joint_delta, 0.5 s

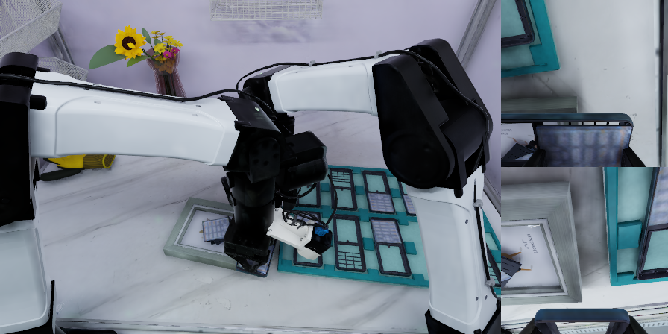R joints 43 118 95 -78 -16 55, 223 -36 81, -35 7 -94, -24 -97 1, 53. L joints -65 109 85 -67 1 39, 144 -16 89, -3 0 -100, -97 24 3, 51. Camera -148 -32 558, 73 5 -68, 5 -100 -2

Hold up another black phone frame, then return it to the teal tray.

R500500500500500500487 L500500500500500500515
